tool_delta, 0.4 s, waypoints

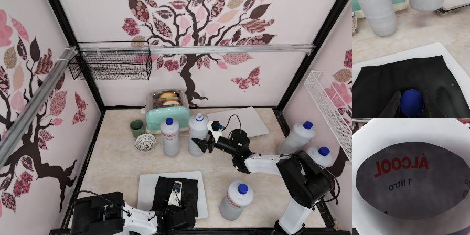R 85 701 513, -86 3 50, 50 2 86, 78. L -10 865 303, 20 49 85, 97 1 -23, 30. Camera 918, -2 75 66, 100 2 0

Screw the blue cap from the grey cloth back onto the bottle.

R500500500500500500460 L663519478505500497470
